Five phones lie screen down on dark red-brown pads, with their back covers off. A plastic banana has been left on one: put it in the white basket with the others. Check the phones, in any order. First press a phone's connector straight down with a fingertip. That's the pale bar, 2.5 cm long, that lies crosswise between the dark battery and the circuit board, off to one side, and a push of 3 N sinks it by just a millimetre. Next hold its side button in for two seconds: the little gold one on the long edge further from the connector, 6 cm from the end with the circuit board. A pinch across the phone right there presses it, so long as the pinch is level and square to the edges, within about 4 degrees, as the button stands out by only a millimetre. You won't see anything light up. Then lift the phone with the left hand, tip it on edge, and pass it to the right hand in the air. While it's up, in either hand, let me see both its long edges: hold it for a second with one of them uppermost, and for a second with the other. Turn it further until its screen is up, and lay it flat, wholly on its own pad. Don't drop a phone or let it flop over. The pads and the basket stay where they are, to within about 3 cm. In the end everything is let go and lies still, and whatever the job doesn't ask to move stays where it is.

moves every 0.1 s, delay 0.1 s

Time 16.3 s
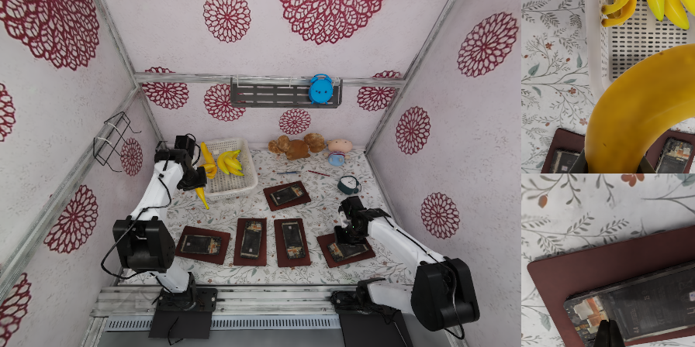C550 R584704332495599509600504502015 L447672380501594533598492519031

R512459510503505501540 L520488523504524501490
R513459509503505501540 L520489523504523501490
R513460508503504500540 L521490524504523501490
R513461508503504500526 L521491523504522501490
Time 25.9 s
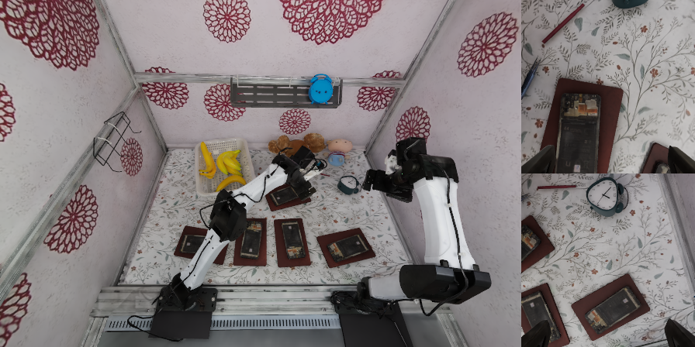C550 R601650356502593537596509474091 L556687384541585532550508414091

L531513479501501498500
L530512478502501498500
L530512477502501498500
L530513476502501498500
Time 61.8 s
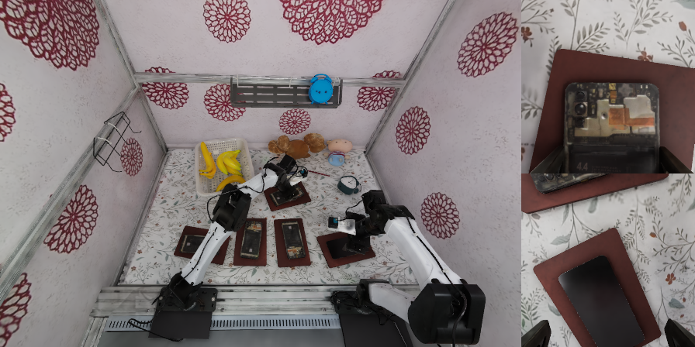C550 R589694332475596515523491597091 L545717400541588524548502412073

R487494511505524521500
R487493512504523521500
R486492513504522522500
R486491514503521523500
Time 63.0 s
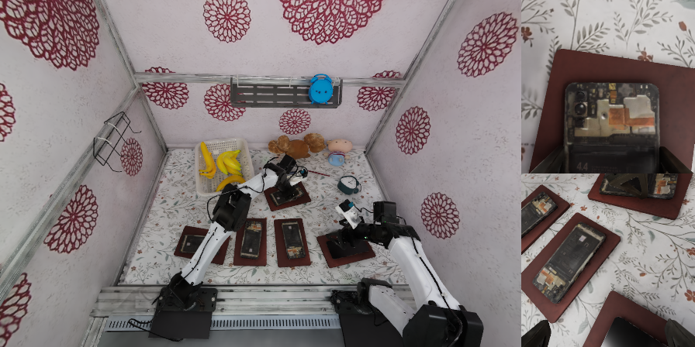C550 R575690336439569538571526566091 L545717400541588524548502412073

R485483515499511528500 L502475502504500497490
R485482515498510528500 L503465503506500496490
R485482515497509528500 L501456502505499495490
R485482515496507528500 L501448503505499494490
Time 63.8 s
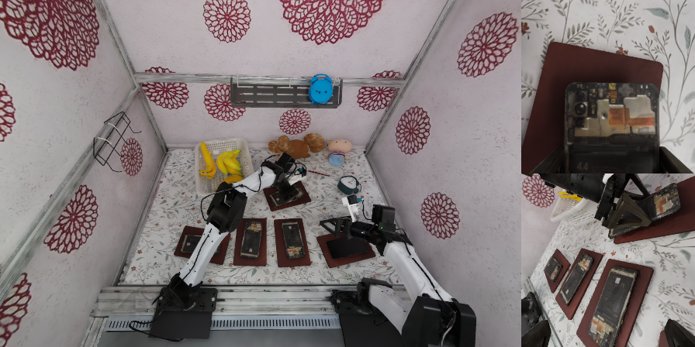C550 R565683342419539543556571543091 L543709391546587518552490415073

R482479512493498526500 L507452498495484472490
R482477511493496524500 L508451500495484471490
R482478509493495523500 L509450499495484470490
R483477509493494521500 L511448499496484469490
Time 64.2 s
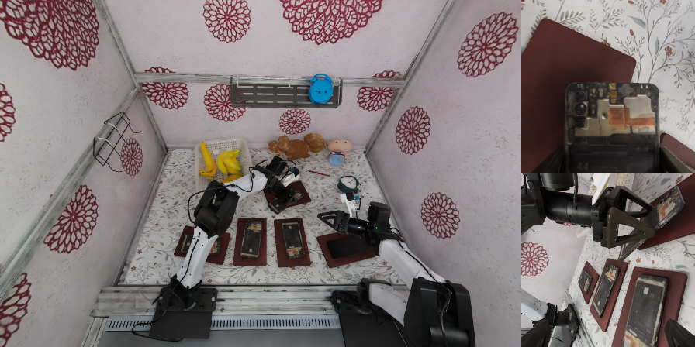C550 R560679345411524538537588531091 L541704385559580515562468428073

R482478507493493519500 L511447499496484469490
R482477507493492518500 L511446499496484469490
R481477506492490517500 L510445500496484469490
R481478505491489516500 L509445500496484469490
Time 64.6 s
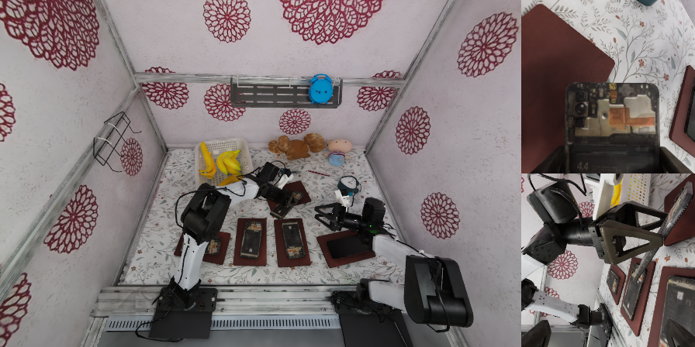C550 R556676348406513530520596520091 L541700379570570516564449442073

R482477504493489513500 L508445500496484469490
R482475504495490511500 L508444500496484469490
R484473505499492509500 L508443499497484469490
R486476504500493507500 L508442497497484469490
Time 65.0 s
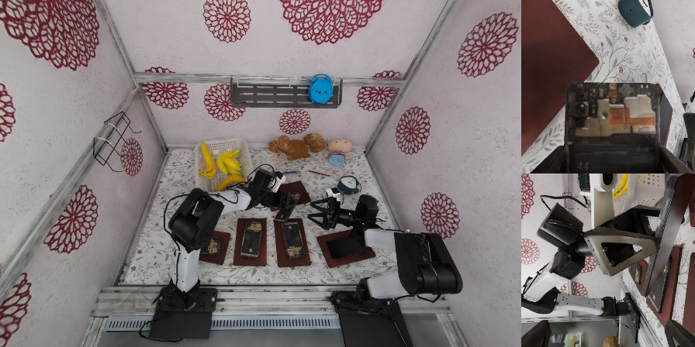C550 R551673350402504518504600502091 L539695373580556521560428465073

R489480503502495505500 L508441496497484468490
R490483503503496504500 L508441496497484468490
R490485502504497503500 L507441497498483468490
R490488502503497503500 L505440498498482468490
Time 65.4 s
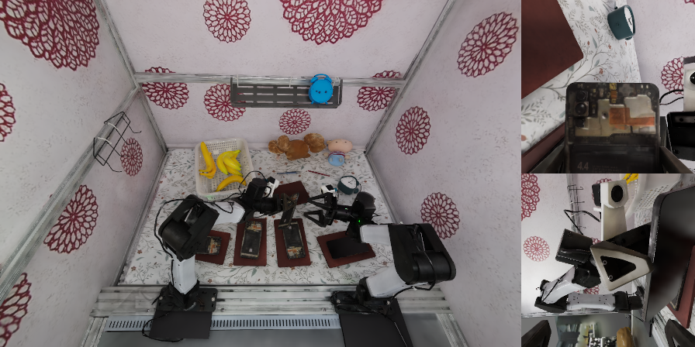C550 R548670350401501512500600496091 L539691366587542526547413484073

R491488502504498502500 L503440500499482470490
R491489503505499502500 L502440501500483471490
R493490502506500501500 L501442504502484473490
R496492503507501501500 L500445505502485475490
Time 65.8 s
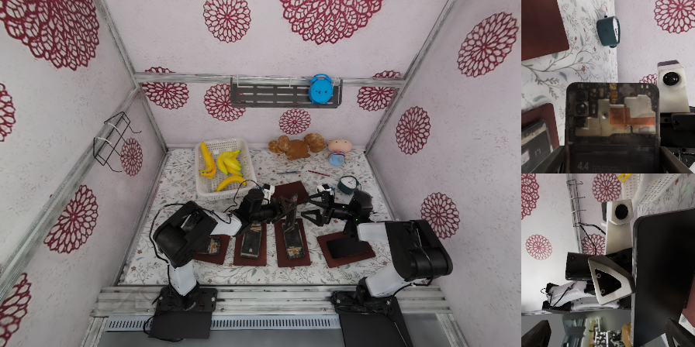C550 R546669350400500509499600494091 L539686361589531534533405500073

R498492503507501501500 L500449506503487478490
R499493503507501501500 L499451507504488480490
R499493503507501501500 L499452506505489481490
R499493504507502501500 L498454505505489481490
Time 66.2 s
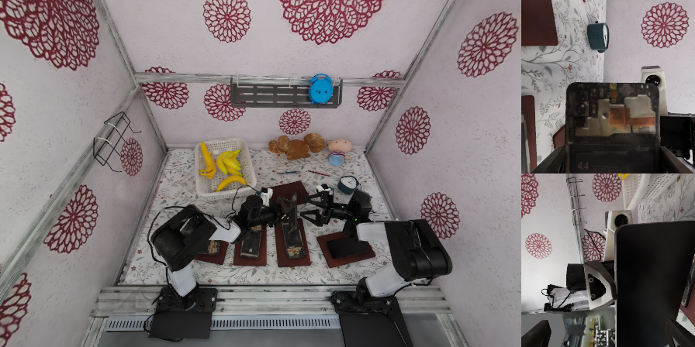C550 R545669350400500509499600494091 L539682360589524540523403508073

R499493503506501501500 L498455504505489481490
R499494502505501501500 L497455504505489481490
R499496502503501501500 L497456507506491484490
R500498501 L497457509508492486490
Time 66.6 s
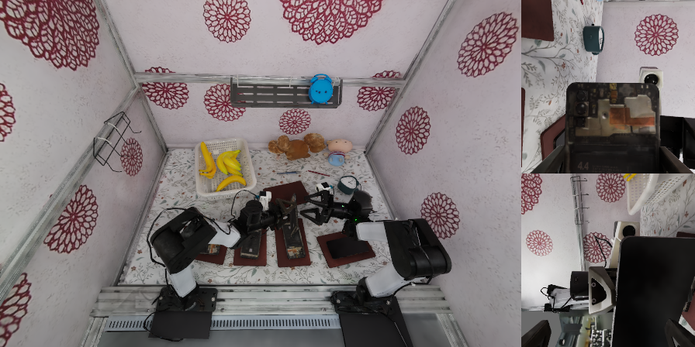C550 R545667350400498509498600499091 L539681358588520544516402513073

L498458510509494487490
L498461509509494488490
L498463509509495489490
L498464508509495490490
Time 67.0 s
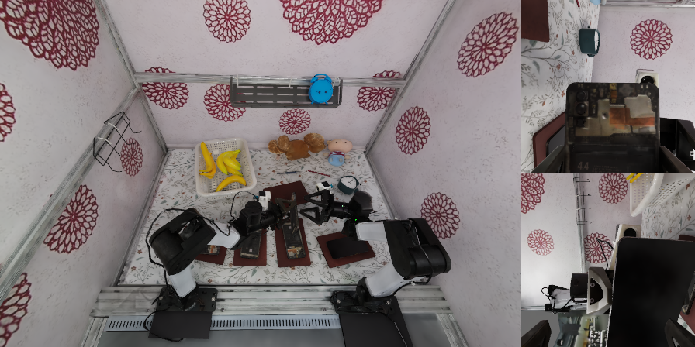C550 R545667351400498509498600500091 L539679359587518546513402513073

L499466507509496490490
L500472505508497492490
L501480503506499494490
L501487502503500496490
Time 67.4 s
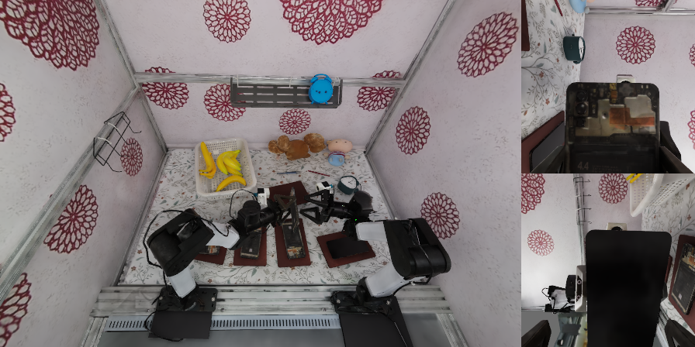C550 R545667351400498509498600500091 L538673360586510550507401508073

L502492501
L502495501
L502497500
hold
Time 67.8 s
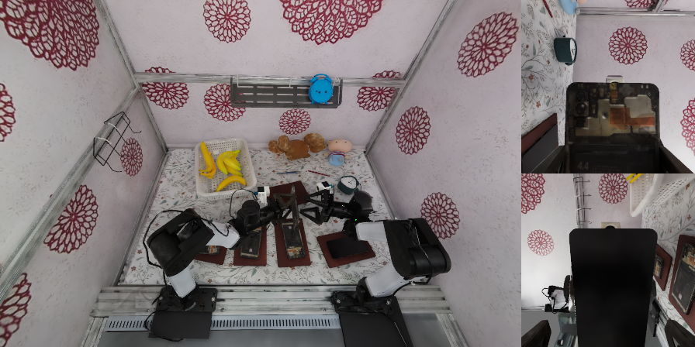C550 R545667351400498509498600500091 L538670361586506550504400506073

hold
L500502499
hold
hold
L500502500
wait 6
R495501497500498499500
R490501494500497499500
R487501491501496499500
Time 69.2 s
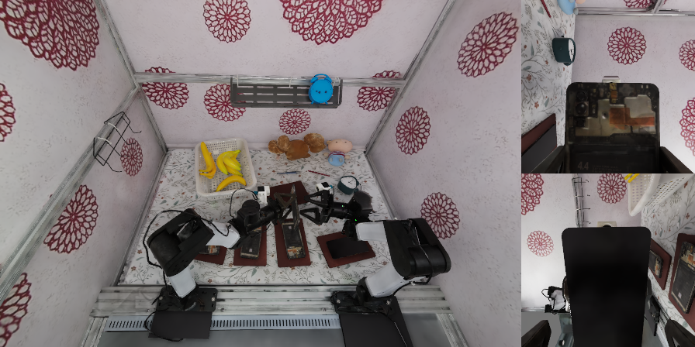C550 R544668350400499509498600497091 L538670361586506550504400506073

R486498491503496500500
R489497493503496500500
R491497494503497500500
R492497494503497500500
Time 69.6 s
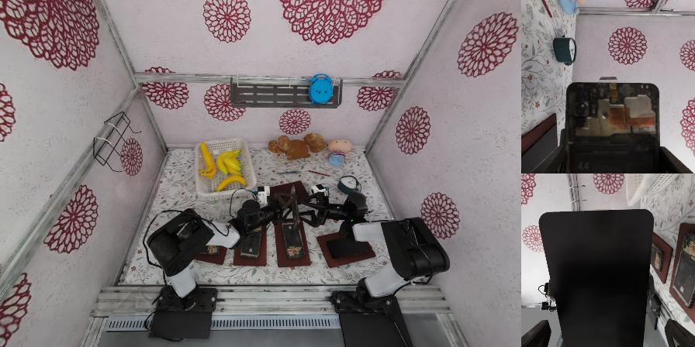C550 R541668348400499504499600496091 L538670361586507550504400506073

R492497495503498500500
R492497495504498500500
R493497495504498500500
R493497495504498500500
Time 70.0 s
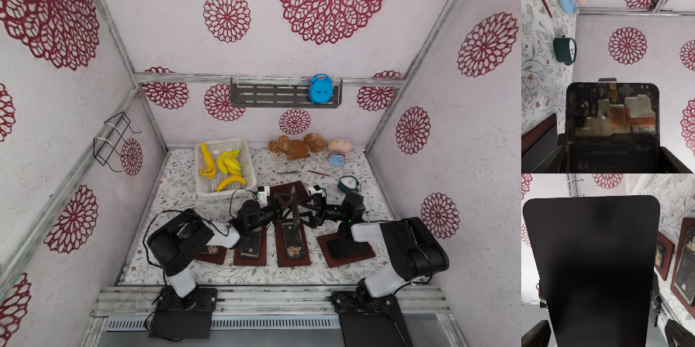C550 R539669346400499501499600496091 L538670361586507550504400506073

R493496495503498500500
R495496496503498501500
R497496497503499501500
R498495499504499501500
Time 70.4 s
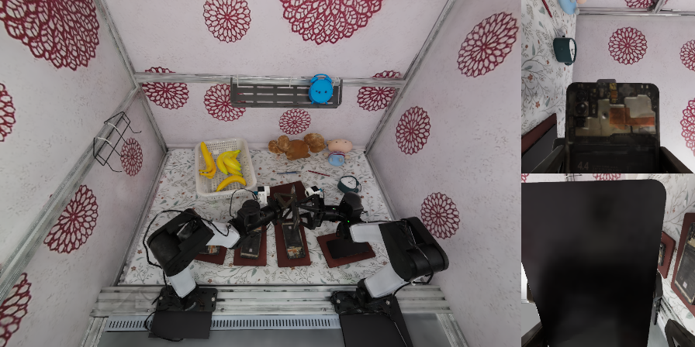C550 R537669345400499500499600496091 L538670361586507550504400506073

R498496499503499501500
R498496499503499501500
R498496499503499501500
R499496499503500500500
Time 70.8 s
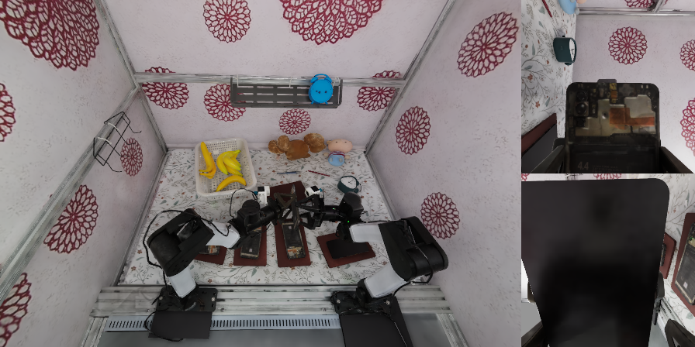C550 R537669345400499500499600497091 L538670361586507550504400506073

R499497499
R500497500
R500497500
R500497500
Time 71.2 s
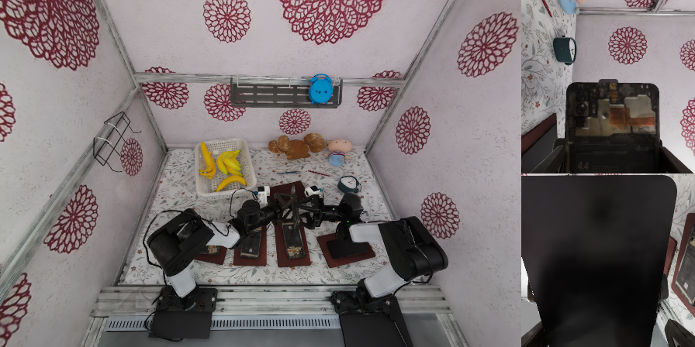C550 R537669345400499499499600498091 L538670361586507550504400506073

R500497500
hold
hold
hold
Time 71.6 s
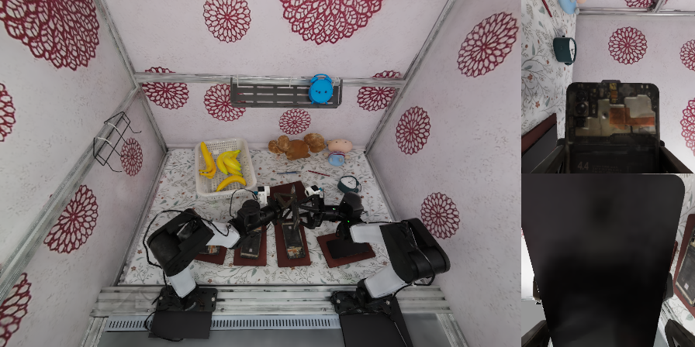C550 R537668344400499500499600499091 L538670361586507550504400506073

hold
hold
hold
R500499500501499501460
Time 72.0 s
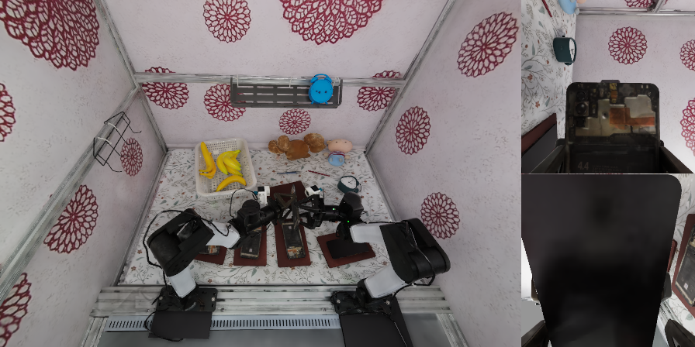C550 R537668344400499500499600499091 L538670361586507550504400506073

R500499501501499501460
R500500500500499500460
R500500500500499500460 L500498500
R500500500500500500460 L500498500
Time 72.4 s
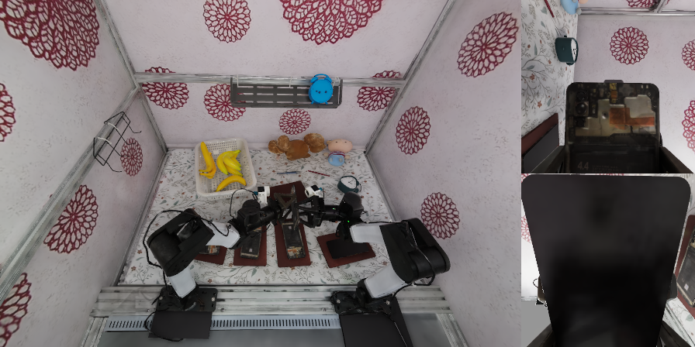C550 R537668345400499500499600499073 L538671361586507550505400507073

L500498500
L500498500
hold
L500498500
hold
hold
L500498500
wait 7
L500498500501500500520
L499498499501500500520
L499498499501500500518
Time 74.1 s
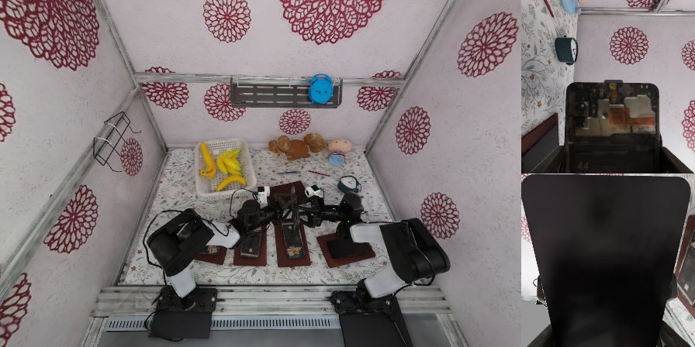C550 R537668345400499500499600500073 L538669361586504550502400505091

L499506499
L491506499498500503500
L483506499498500503500
L470510497498499505500
L459513496498498506500
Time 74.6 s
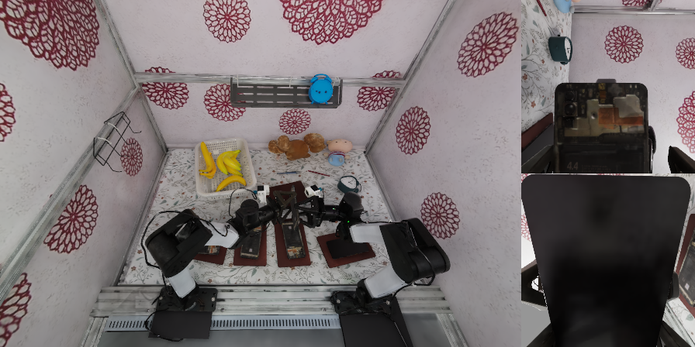C550 R537668344400499499499600500073 L536668360587504550502400505092

R501501502514500500490 L458524492497497512500
R501501501529500500490 L464540486495498519500
R500500501550500499490 L470553483492499525500
R500498500566499499490 L471562483490499529500
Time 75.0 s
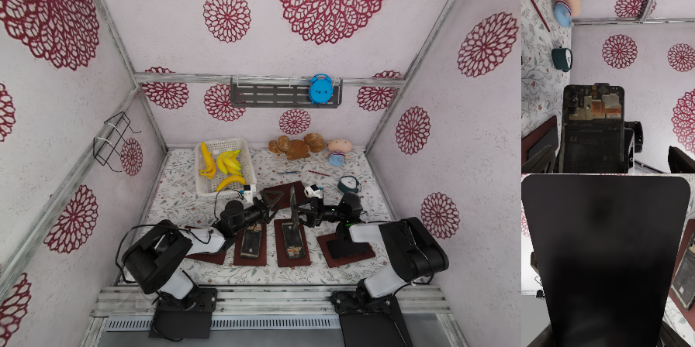C550 R537670344400500498500599517073 L524666358584507553507400501092

R501497500577499499490 L473563485489498529500
R501496500583499499490 L475564485489499528500
R500496500586499499490 L478562486489499526500
R500496500588499499490 L478559487489499524500
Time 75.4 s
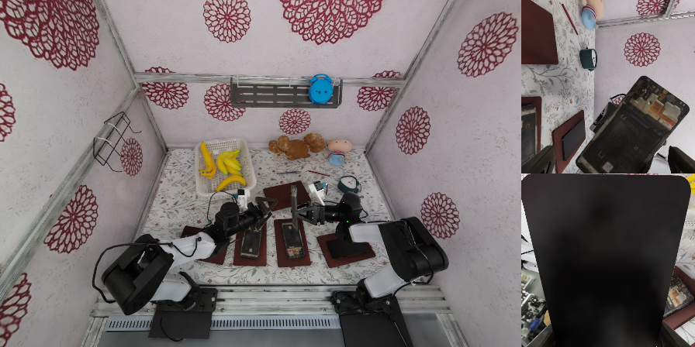C550 R537673343400502498500563578073 L519674354582522553524403504092

R500496500589499499490 L480553488490499521500
R500496500589499499490 L481548489491499519500
R500496500589499499490 L482545491491498517500
R501496500589499499490 L482543492492498516500
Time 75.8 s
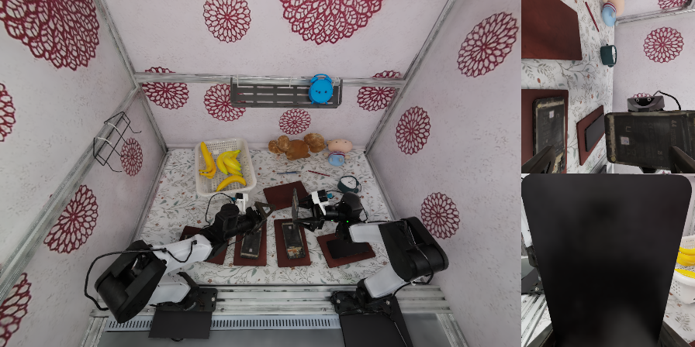C550 R537676346400504499498487599073 L516679352580532551534406506092

R501496500588499499490 L482541492492498516500
R500497500586499499490 L482540492492498515500
R500497500580499499490 L482539492492498515500
R500497500573499499490 L482539492492498515500
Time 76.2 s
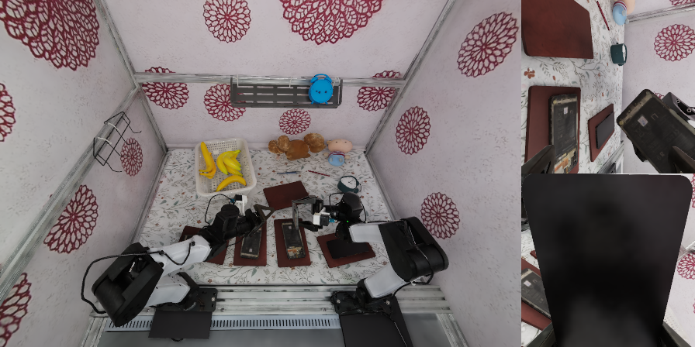C550 R537677350400505501497419559073 L515682351578537551539408507092

R500497500561500499490 L483537492493498514500
R500497500552500499490 L485534493493498512500
R501497500535500500490 L486532494493498511500
R501497500521500500490 L487531494493498510500
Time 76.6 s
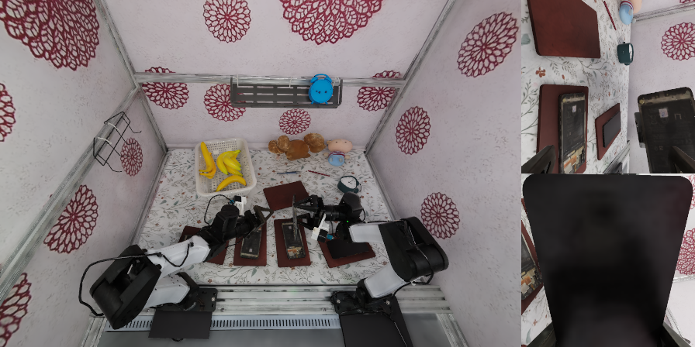C550 R537675352400504503496401510073 L514684350576540551542410508092

R501497500511500500490 L487531495493498510500
R500498500506500500490 L487529495494498509500
R500498500503500500490 L489526495494498508500
R500498500 L493519496496499506500
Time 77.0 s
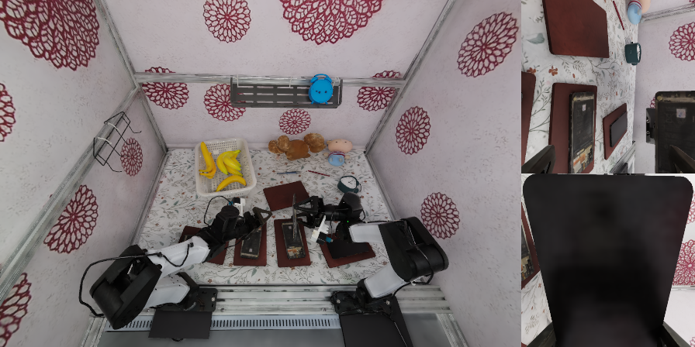C550 R537675352400504503496400501073 L511689350573546550547412511092

R500498500 L496511498497499504500
L499505499
L500503499
hold
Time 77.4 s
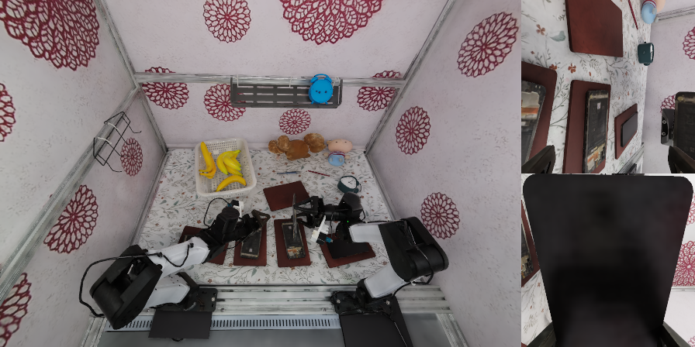C550 R537675352400504503496400501073 L510692349571550550550415514092

hold
hold
hold
hold
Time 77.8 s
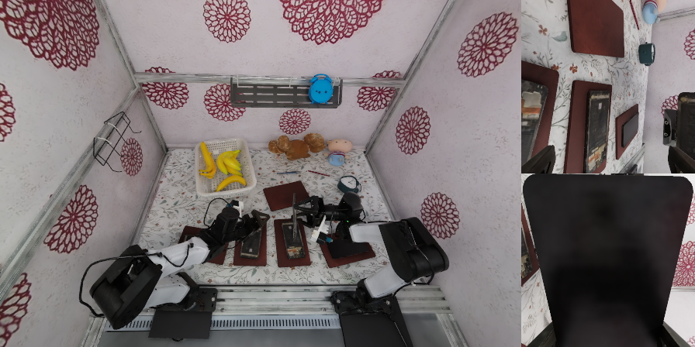C550 R537674352400504503496400500073 L510692349571550550550415514092

hold
hold
hold
hold
hold
hold
L500498501
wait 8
L500501501499502503460
L500503501498504507460
L498506502497506513460
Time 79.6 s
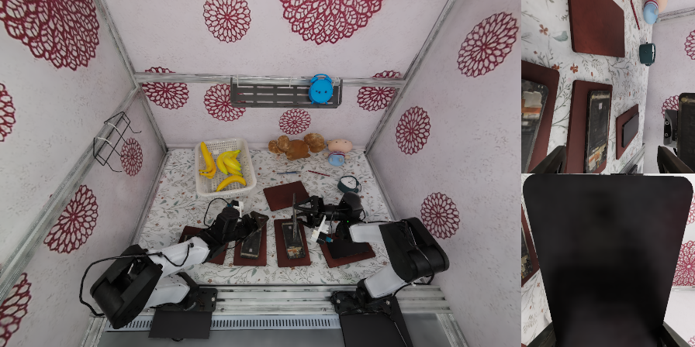C550 R537674352400504503496400501073 L510692349571550550551415515064

L496510502495508519460
R501502504497502499490 L494516500493510523460
R501504508494505498490 L492521496492512526475
R502509516488509496490 L489525493491512527494
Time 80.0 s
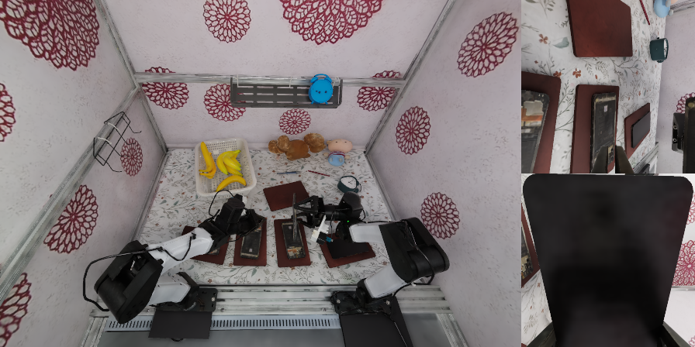C550 R537674353400504504496400503073 L511692352565563543565425513000

R502513523484513495490 L487526492490512528500
R503517527481515493490 L486525492490512528500
R504520529479517491490 L485524493490512529500
R504521528478517489490 L483523492490512529500
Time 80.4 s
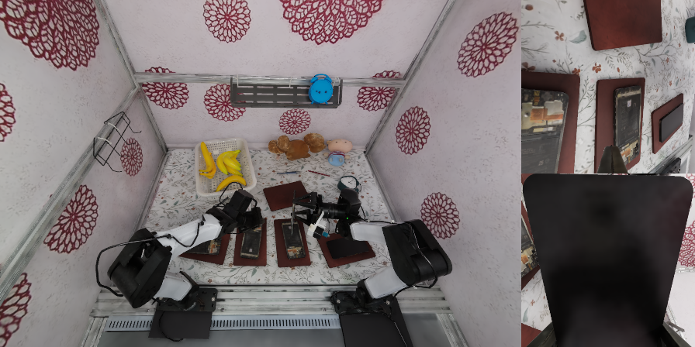C550 R538678359402511516492402519073 L511696353553579531581442510000

R505522528478516488490 L483523492490512529500
R505524527478516487490 L482523491490512529500
R505526525478515486490 L482522490490512530500
R505528523478515485490 L481521489490511529500
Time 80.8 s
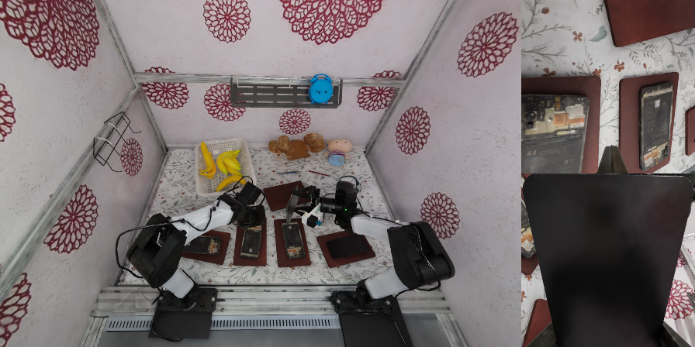C550 R540682368408526529487409540073 L509701354536591521593463505000

R505528522478514484490 L480519489491511528500
R504531521478513483490 L479517489491509525500
R504534521477512482490 L480515490492508523500
R505536519477512481490 L481513490492507520500
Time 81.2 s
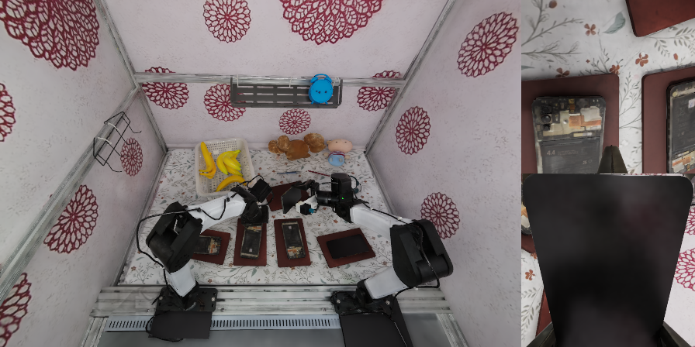C550 R542685375418545536481420557073 L507706353518598513598482498000

R505536518477512481490 L482512490493507519500
R506535516478511480490 L483512490493506517500
R506535516478511480490 L484512490493505515500
R507535515478510479490 L485509491494504512500
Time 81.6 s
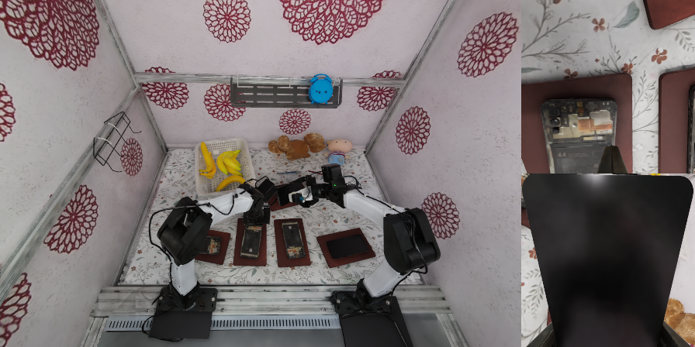C550 R543690383433565536476435572073 L506709353508599509600493494000

R507536513478509479490 L486506491495503509500
R508536512479508478490 L487503492496502508500
R508537510479508477490 L489502492497502507500
R508537508479507477490 L489502492497502506500
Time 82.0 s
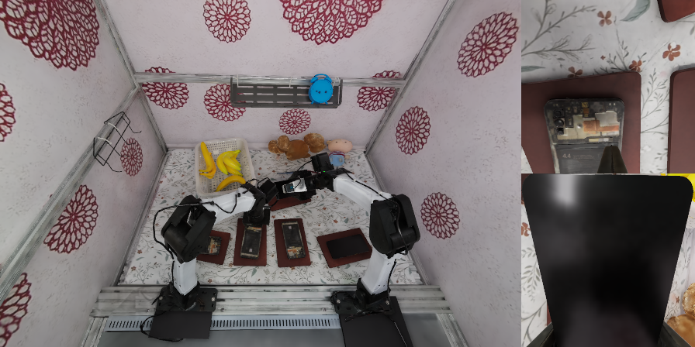C550 R545695391451582530472453583073 L505710353505600507600496493000

R509536506479506477490 L490502493497502506500
R510536504480505477490 L491502493497501505500
R511536501481504478490 L493501495497501504500
R511535496482503480490 L496501497498501503500
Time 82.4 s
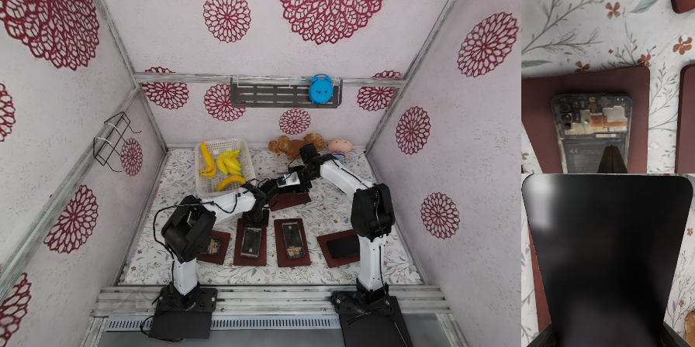C550 R545699398470593522470469590073 L503710351501600505600499492000

R510533493483502482490 L498501499
R509530490484501485490
R508527490485501487490
R508525488486500489490
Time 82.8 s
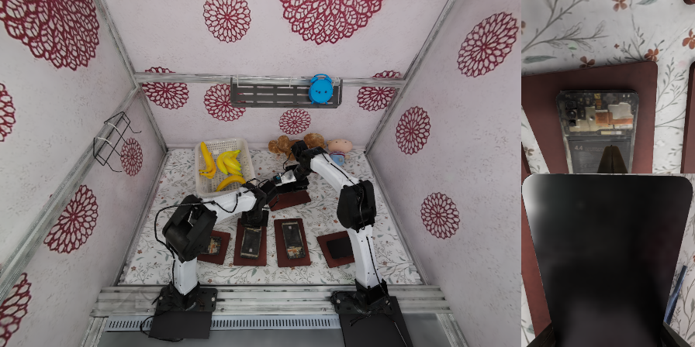C550 R547703400484598514469481593073 L502710351499600504600501491000

R507525488487500490490
R506525487488499491490
R504525487489499492490
R504525486489499494490
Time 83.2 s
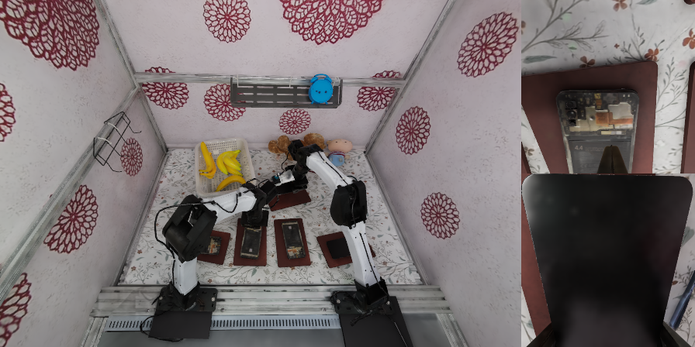C550 R548705401491599510469487594073 L502710351499600504600501491000

R503525486489499495490
R503522487490499496490
R502519488492499496490
R502517487492498497490
